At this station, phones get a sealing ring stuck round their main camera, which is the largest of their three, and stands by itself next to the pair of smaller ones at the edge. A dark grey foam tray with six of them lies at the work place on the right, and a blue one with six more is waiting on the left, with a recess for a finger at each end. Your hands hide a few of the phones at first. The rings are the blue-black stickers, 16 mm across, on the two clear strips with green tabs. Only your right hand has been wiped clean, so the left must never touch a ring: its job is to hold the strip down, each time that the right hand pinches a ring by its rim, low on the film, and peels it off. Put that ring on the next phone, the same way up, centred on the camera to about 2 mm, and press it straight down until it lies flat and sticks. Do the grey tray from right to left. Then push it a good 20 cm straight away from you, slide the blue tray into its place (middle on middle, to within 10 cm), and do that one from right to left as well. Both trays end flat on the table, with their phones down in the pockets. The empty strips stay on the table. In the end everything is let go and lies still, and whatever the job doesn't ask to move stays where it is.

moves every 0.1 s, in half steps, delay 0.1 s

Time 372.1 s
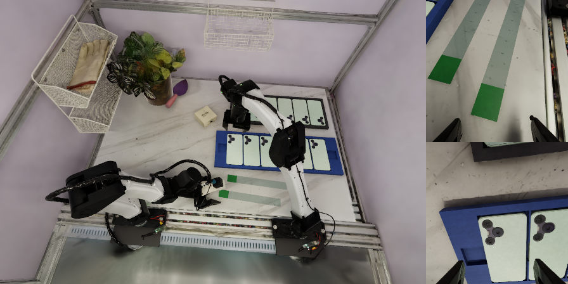C560 R529710386501600500598499483064 L510723318579561505509497401063

R497492494 L542432522513500473500
R496492496 L534440517511500475500
R496494498 L526452513510500479500
R496496500 L519464510506500483500
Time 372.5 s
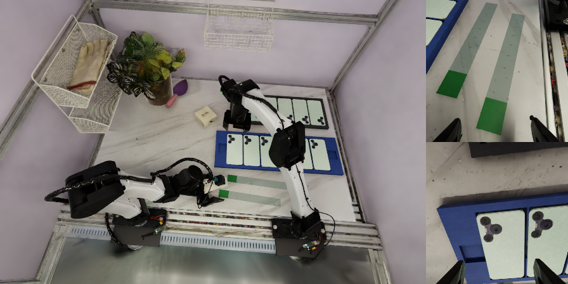C560 R529709385501600499599499483064 L514718320583556507509499400063

L513474507505500489500
L508486503503500494500
L504494500
hold
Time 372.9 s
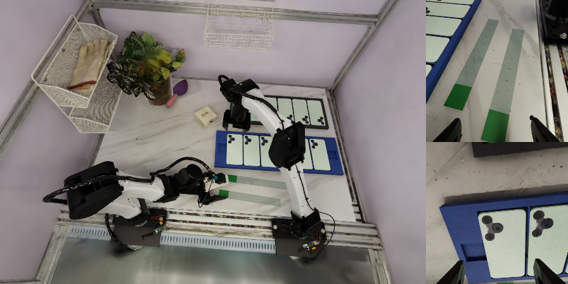C560 R529708385501600500599499483064 L516714321586551509509501400063

hold
L498504500
L498506500
L498506500
